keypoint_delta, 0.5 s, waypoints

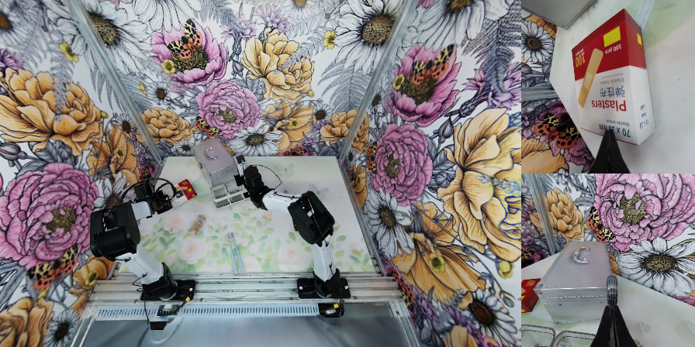R -98 689 628, -43 17 89, 89 -10 45, 5. L -467 846 548, 3 71 70, 39 64 -67, 0. Camera 902, 0 76 65, 100 0 0

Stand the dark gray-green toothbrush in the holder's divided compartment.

R506544497503501502494502498 L503510496503503496503504497
